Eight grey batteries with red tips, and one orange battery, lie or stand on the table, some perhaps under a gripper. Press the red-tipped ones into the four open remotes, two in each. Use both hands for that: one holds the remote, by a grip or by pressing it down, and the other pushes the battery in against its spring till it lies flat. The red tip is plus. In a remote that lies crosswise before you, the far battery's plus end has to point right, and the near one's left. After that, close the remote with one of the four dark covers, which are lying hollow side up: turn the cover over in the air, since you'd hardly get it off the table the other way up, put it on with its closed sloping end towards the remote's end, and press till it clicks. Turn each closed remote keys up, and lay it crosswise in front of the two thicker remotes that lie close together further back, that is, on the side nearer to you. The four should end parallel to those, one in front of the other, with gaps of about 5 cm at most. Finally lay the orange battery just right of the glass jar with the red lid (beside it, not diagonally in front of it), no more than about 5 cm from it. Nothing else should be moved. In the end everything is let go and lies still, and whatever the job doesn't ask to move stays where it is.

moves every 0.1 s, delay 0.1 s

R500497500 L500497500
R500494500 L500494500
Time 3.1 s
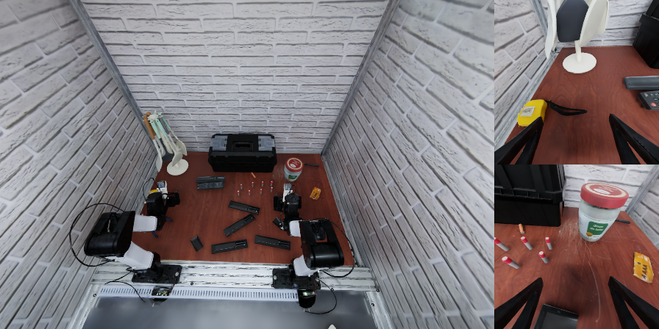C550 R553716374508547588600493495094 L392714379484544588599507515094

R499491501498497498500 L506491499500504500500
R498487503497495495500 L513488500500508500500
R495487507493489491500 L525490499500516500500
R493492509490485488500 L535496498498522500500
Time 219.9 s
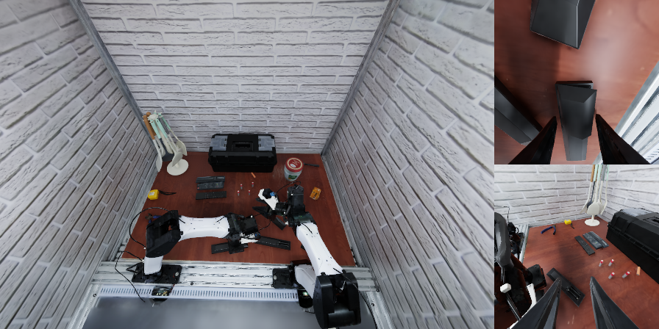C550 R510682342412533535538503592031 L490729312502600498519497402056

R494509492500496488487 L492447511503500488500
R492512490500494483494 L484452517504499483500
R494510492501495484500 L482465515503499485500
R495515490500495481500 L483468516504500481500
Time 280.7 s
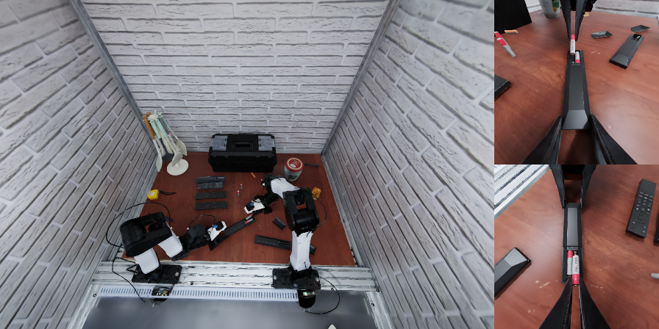C550 R510722347442576472453496588009 L475730327575551541549498413040

R499510498497500499491
R499511496496500499491
R499513495494500499491
R499513494494500499491
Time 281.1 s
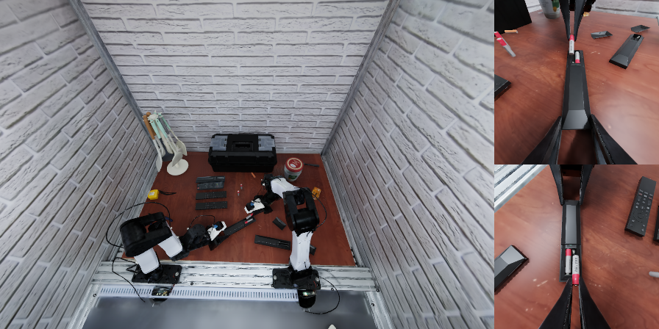C550 R510723348442577474453495588009 L475730327575551541549498413040

R499512494494500499491
R499510495495500499514
R499509495495500499511
R499509495495500499509
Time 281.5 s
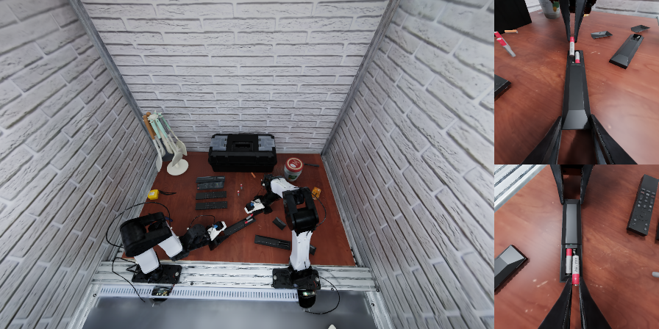C550 R510724348442577473453496588015 L475730327575551541549498413040

R499509495495500499500
R499508496496500499500
R500505497
R502496500502501494500
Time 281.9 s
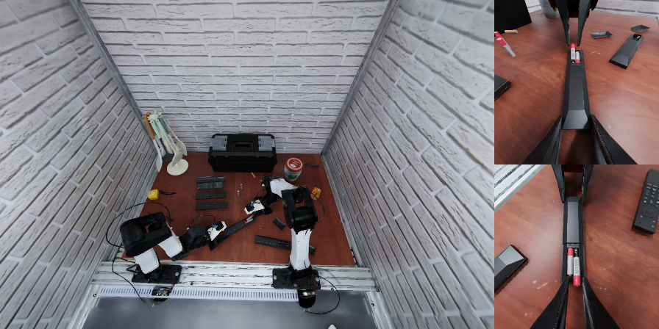C550 R510726347443577471453499588020 L475730327575551541549498413040

R504490502506501488500
R505489503510500482500
R505488505513500480500
R507490507515500479500
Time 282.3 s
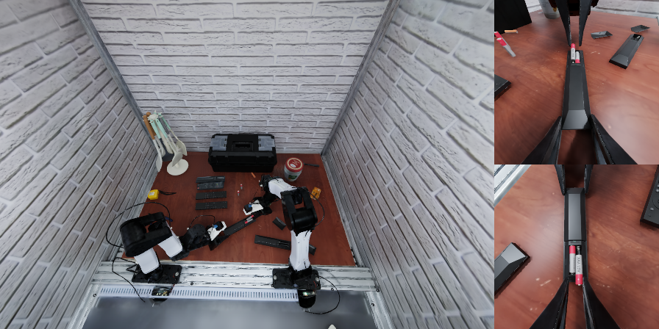C550 R511726346452583473453502588020 L475730327575551541549498413040

R509495508515501478500
R511497508515502478500
R511497509515502478500
R511497511516502478500
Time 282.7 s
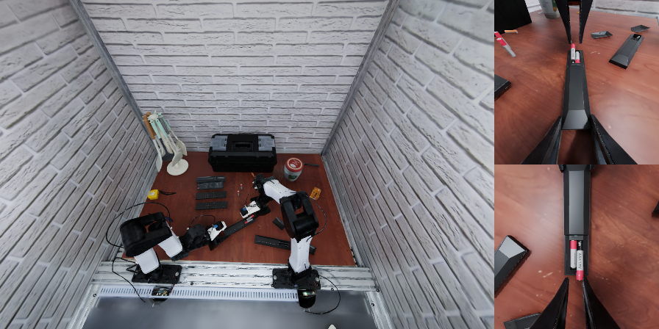C550 R512725347471594482452502588020 L475730327575551541549498413040

R510497512517502478500
R508498510514502484500
R506497510511502491500
R505495510508502496500
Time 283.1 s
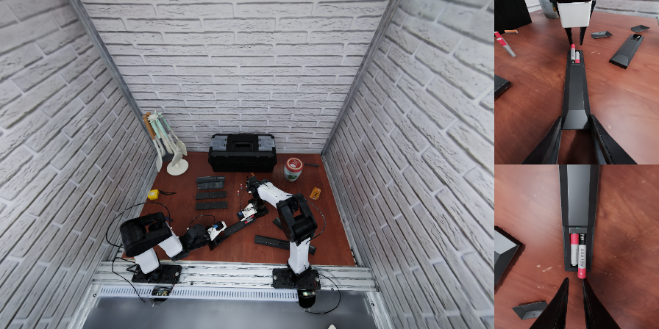C550 R514727347491599491453503588020 L475730327575551541549498413040

R502492509507501499500
R500492508506500500500
R499492507505500501500
R499491506505500501500
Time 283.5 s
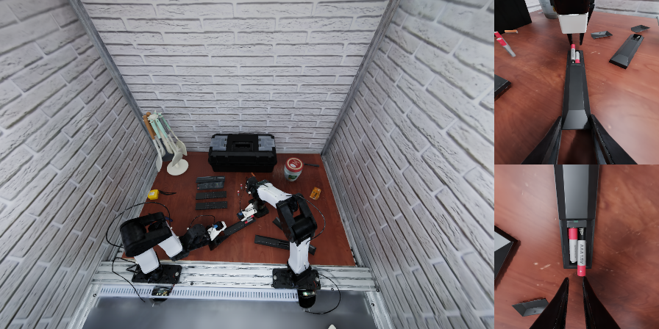C550 R515727348494600494454503589020 L475730327575551541549498413040

R499492505505500502500
R499493504504500501500
R499497502
hold
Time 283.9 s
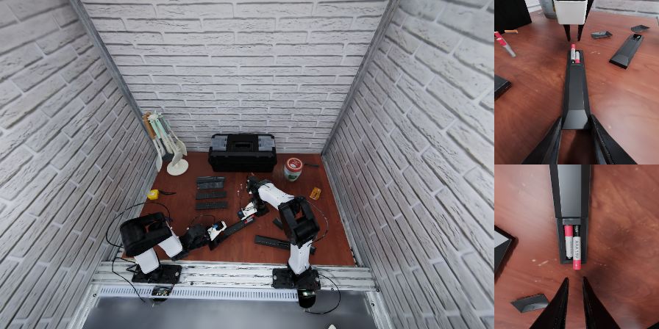C550 R515725350492600498454498589020 L475730327575551541549498413040

hold
hold
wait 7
R500503499499499500480
R500504500499499500480
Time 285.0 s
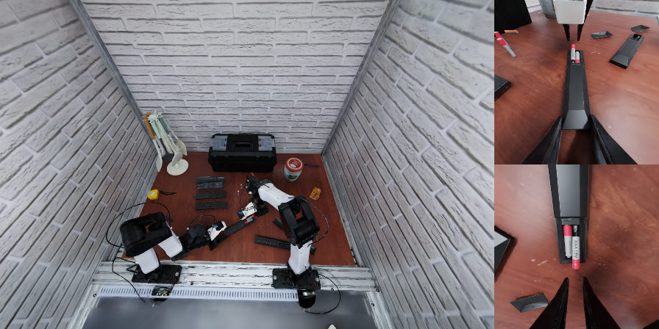C550 R515725350493600499454498589006 L475730327575551541549498413040

R500504499499499500494
R499505499
R495505496
R490505494
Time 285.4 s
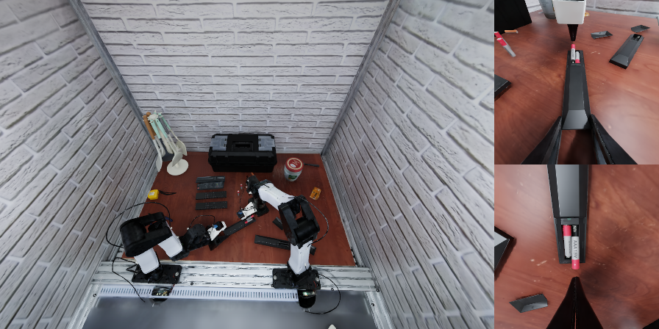C550 R514725350492600499454497589000 L475730327575551541549498413040

R488505491
R488505491
R489505492
R490506492
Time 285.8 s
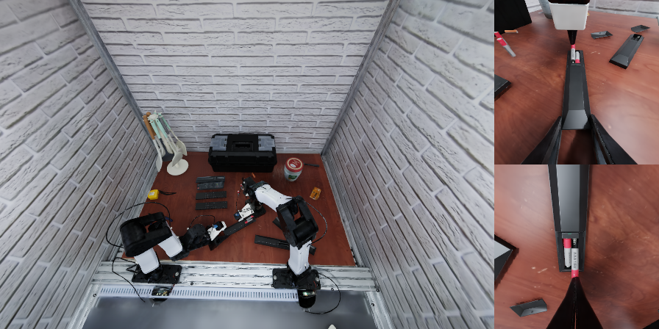C550 R510725348492600499452497588000 L475730327575551541549498413040

R492507493
R495508495
R506507500
R515506505
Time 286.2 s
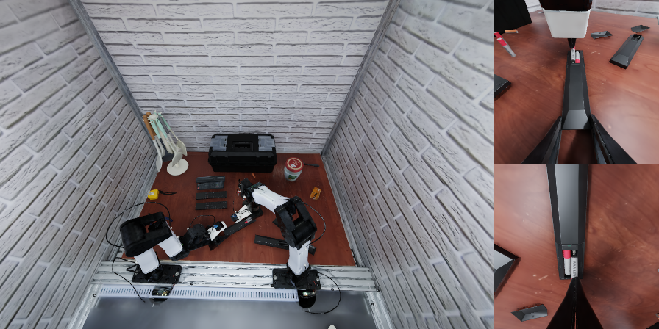C550 R507725346492600499452497588000 L475730327575551541549498413040

R514499504
R512493503
R497492493498499499514
R484490487499499500507
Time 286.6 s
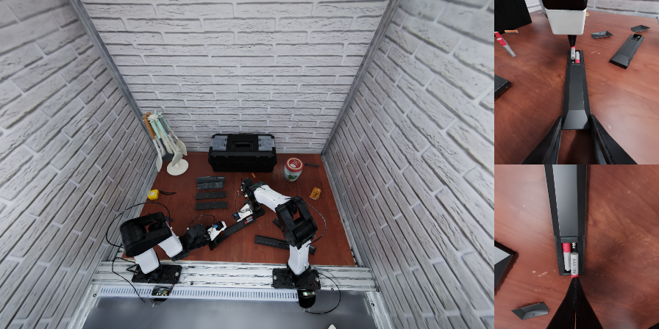C550 R510725347492600498454498589001 L475730327575551541549498413040

R485492489
R490495493
R499499500
R501503502
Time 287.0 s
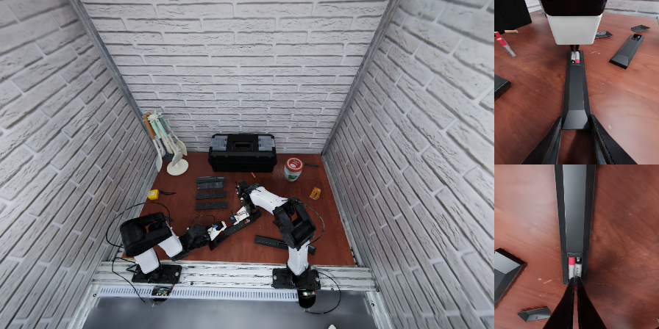C550 R505725344493600497452499588004 L475730327575551541549498413040

R501506502
R502510501
R503513498499501499500
R504515496497501499500
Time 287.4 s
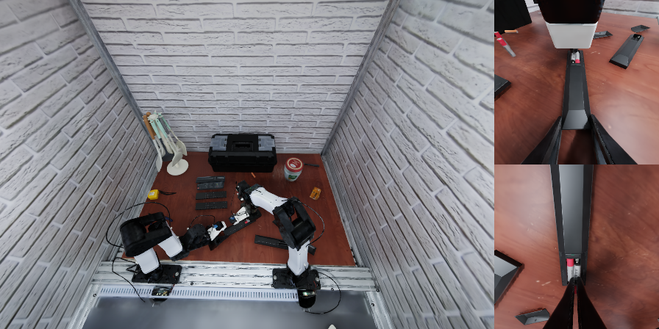C550 R505726344492600498452498588004 L475730327575551541549498413040

R507520490494501497500
R510526484491500495500
R505507494497501499500
R501488505503501502500
R500479500501501501521
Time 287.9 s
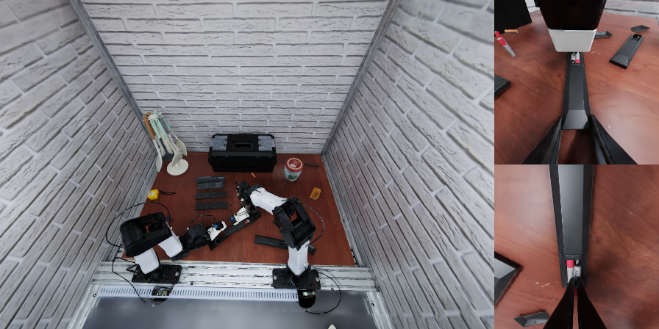C550 R505727344492600499453498588004 L475730327575551541549498413040

R498470495499501500521
R498471495499501500512
R498478496
R502487495
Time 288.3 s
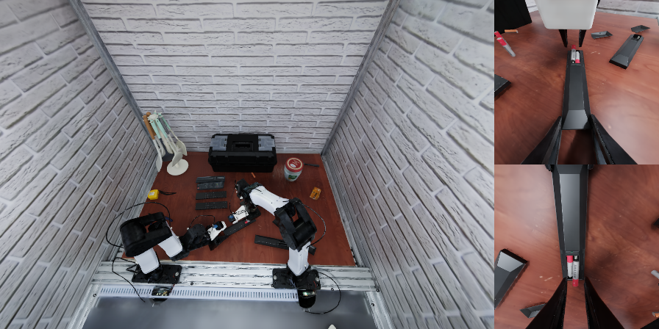C550 R504722344492600498453498588024 L475730327575551541549498413040

R502492497
R501492499
R501492500
R500492501
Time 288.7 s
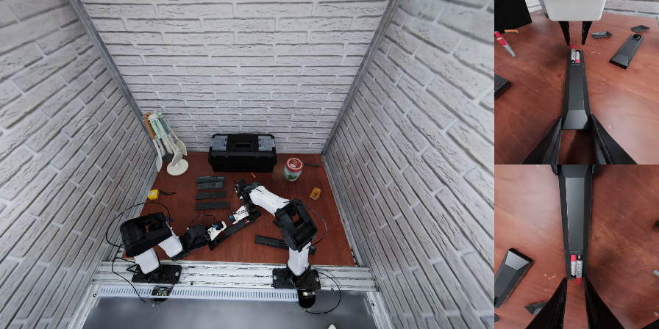C550 R505721343493600497453500588024 L475730327575551541549498413040

R499493502
R499495502
hold
hold
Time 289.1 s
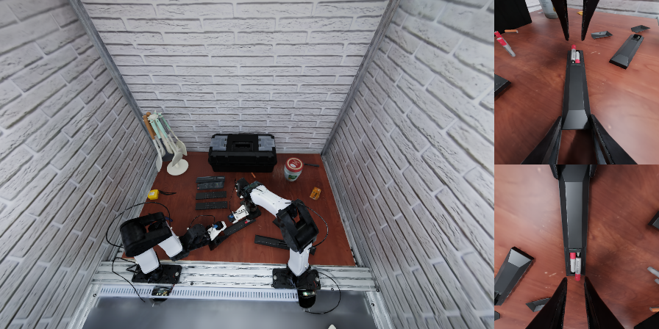C550 R505719343492600498453498588024 L475730327575551541549498413040

hold
R507502507499500499495
R514505514498499499495
R522507518
R527511517497498498500
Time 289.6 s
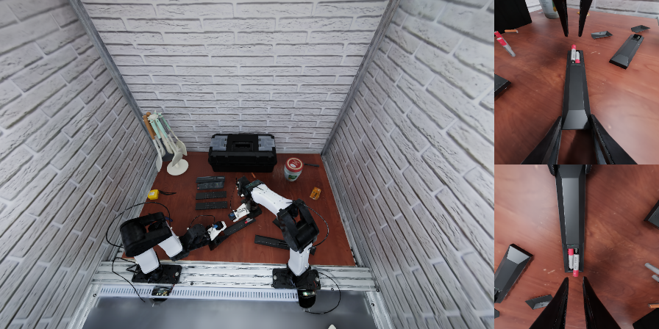C550 R506718346492600499455497589020 L475730327575551541549498413040

R524515510496497498500
R518517506496496498500
R514518504497496499500
R509517502497496499500
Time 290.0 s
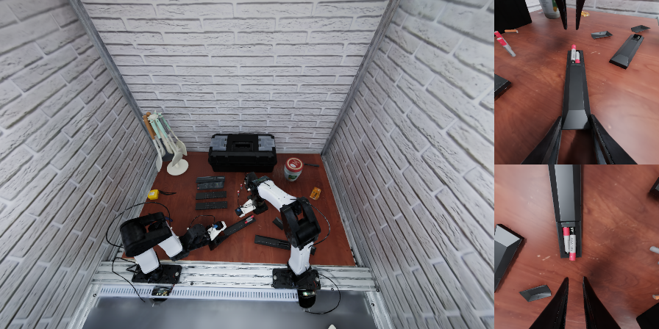C550 R514718350492600499455498589020 L475730327575551541549498413040

R505520500497497499500
R502523497496497499500
R502523497496498499500
R500523495496498499500
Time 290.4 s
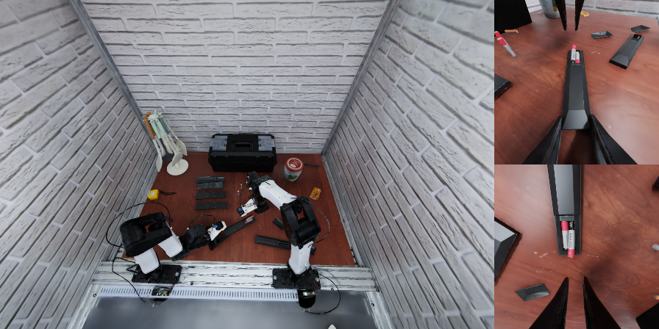C550 R515720351492600499454498589020 L475730327575551541549498413040

R498522494497498499500
R498521494497498499500
R497520493497499499500
R494518492497499499500
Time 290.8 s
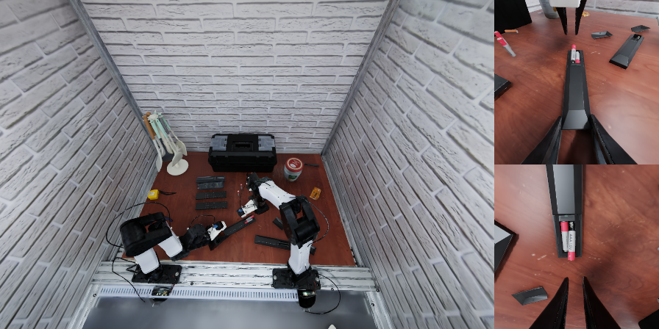C550 R515722351493600499454498589020 L475730327575551541549498413040

R495517492496498499500
R497516493496499499500
R499516494496499499500
R500515494496500499500
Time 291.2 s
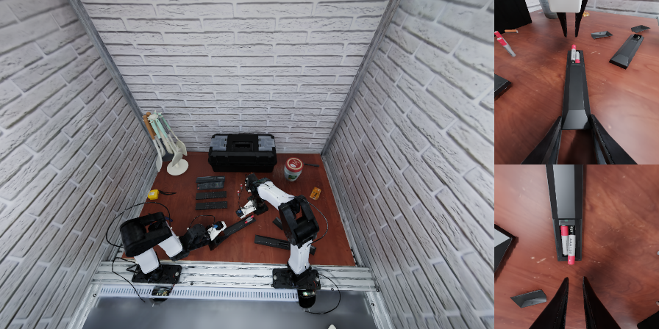C550 R514722351492600499453497588020 L475730327575551541549498413040

R500515494496500499500
R500515494496500499500
R500513495497499499500
R499508496
R498503499
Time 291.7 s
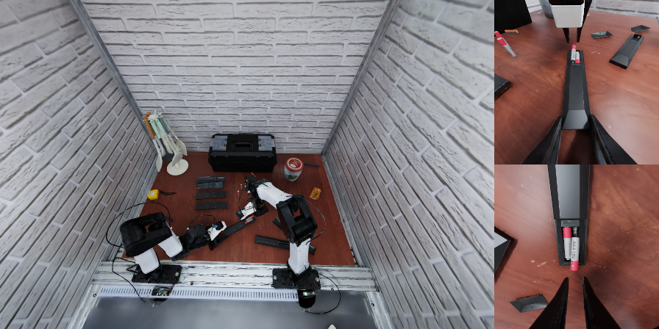C550 R514726350494600496453501588020 L475730327575551541549498413040

hold
hold
hold
hold
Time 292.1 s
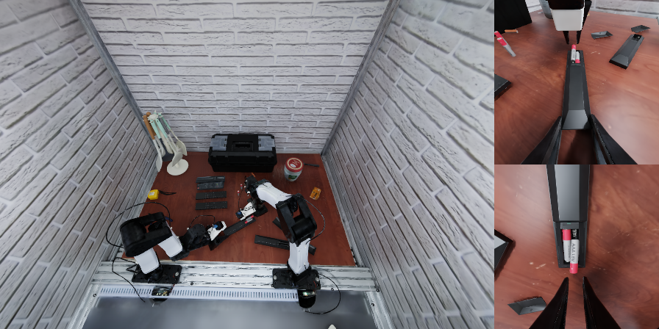C550 R513726350493600496453500588020 L475730327575551541549498413040

R501500499499500500479
R500500499499500500479
R500500499500500500494
hold
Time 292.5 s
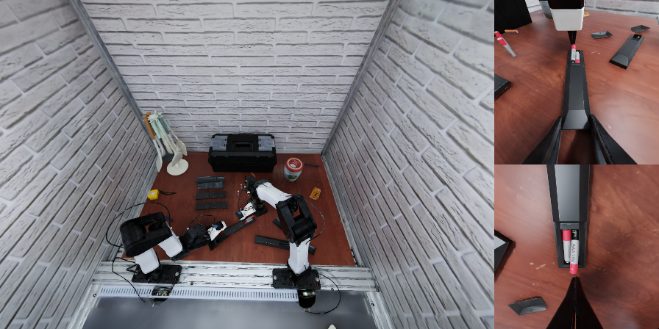C550 R513726350493600496453500588000 L475730327575551541549498413040

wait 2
R499500499
R497500498
R494500497
R492500497
R492500497
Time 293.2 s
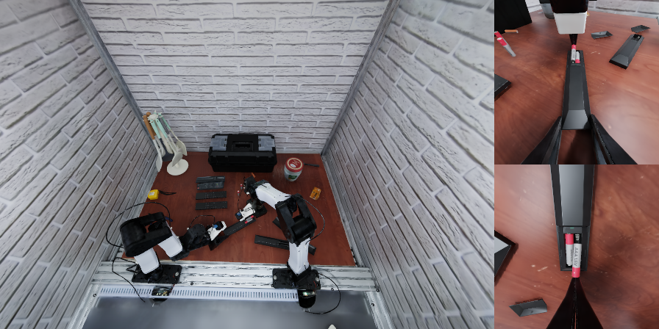C550 R512727348493600495452501588000 L475730327575551541549498413040

R492500497
R493499498
R494499499
R492500498
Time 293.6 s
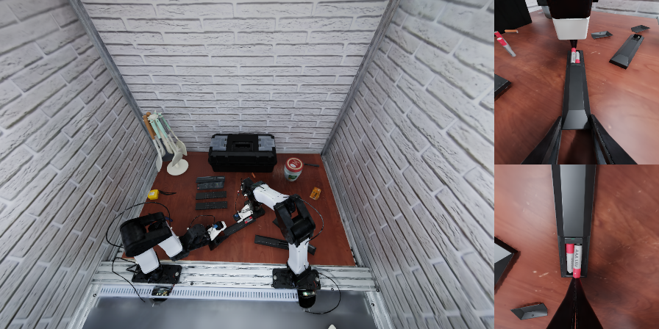C550 R510727347494600495452501588000 L475730327575551541549498413040

R489500496
R489501496
R490503496
R497502500
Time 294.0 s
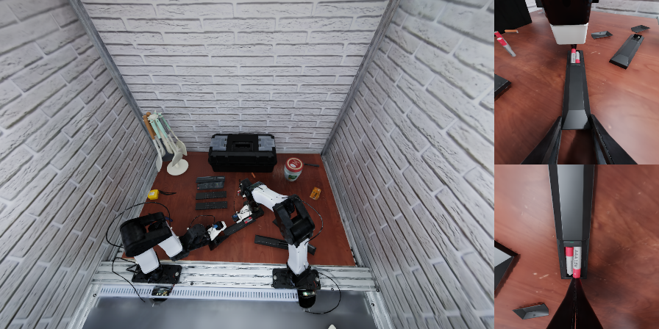C550 R509727347496600497453501588000 L475730327575551541549498413041

R504501504
R503494503
R501488502
R489486494499499502514
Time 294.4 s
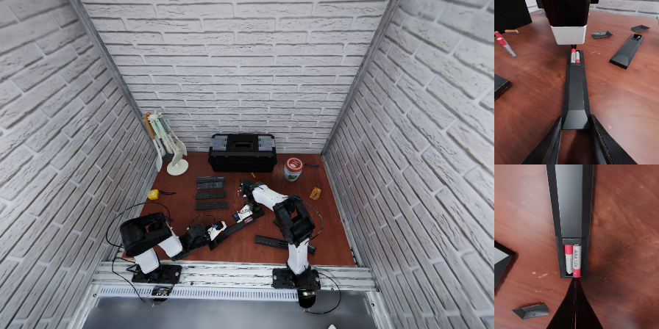C550 R510727347495600497453501588000 L475730327575551541549498413041

R480485490500500501507
R481487493
R487491497
R497496503501502502500
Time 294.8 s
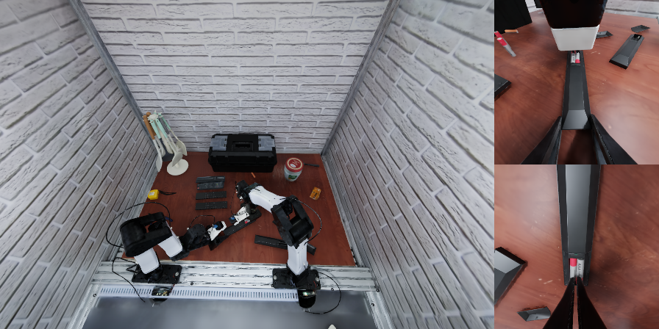C550 R505726343495600494451503587004 L475730327575551541549498413041

R500500505501503502500
R500504505502502502500
R500508505
R502511502500502500500
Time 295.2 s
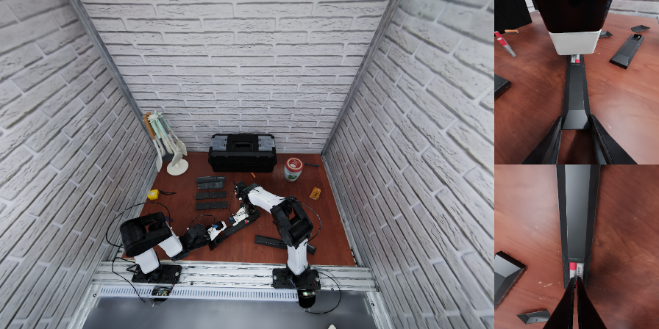C550 R505727343494600495451502587004 L475730327575551541549498413041

R502511501
R505517496496502498500
R508522490494501496500
R504503500500502499500
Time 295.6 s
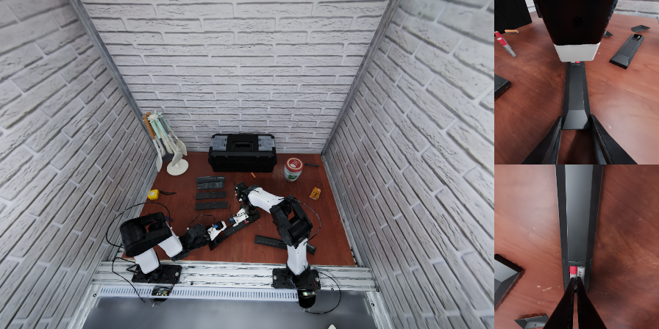C550 R505728343494600495451502587004 L475730327575551541549498413041

R499484509505502503500
R498474505503502501521
R496466500501502500521
R496468500501502500512
R498474500
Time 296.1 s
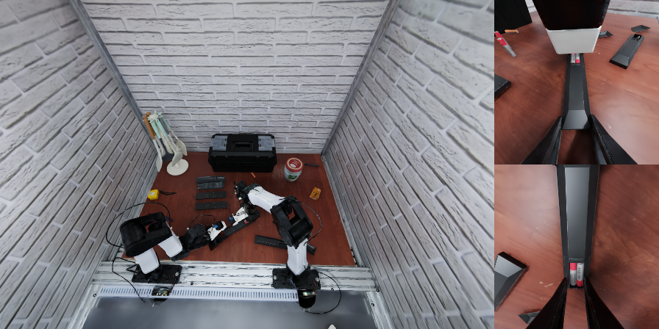C550 R504725343494600494452502588024 L475730327575551541549498413041

R501483499
R501486501
R500486503503501501500
R499487504503501501500
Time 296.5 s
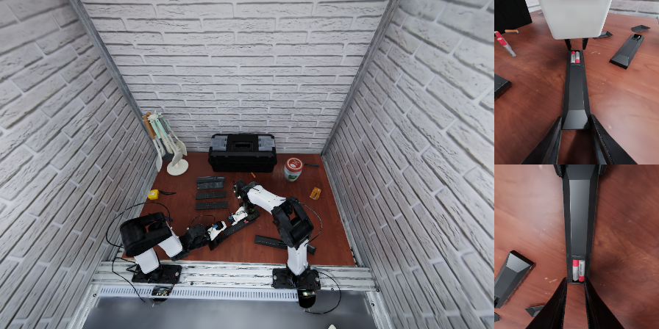C550 R504723342495600493452504588024 L475730328575551541549498413041

R498488505504501502500
R499491504503501501500
R500496502
hold
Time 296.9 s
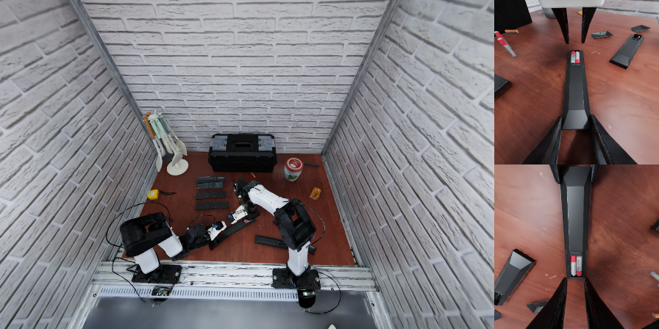C550 R504720342493600495453501588024 L475730328575551541549498413041

hold
hold
hold
L500500500500500500520
